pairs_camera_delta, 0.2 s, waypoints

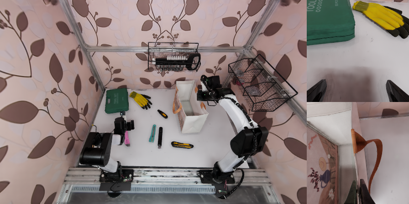R 318 -38 870, -11 2 99, 99 4 10, 4. L -207 148 971, 3 -30 95, 100 -2 -4, 93. Camera 891, -1 -62 -78

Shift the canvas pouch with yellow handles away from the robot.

R: position x=+5 y=+2 z=+4 rotation rx=+1.5 ry=+1.7 rz=+0.5 grip=-4
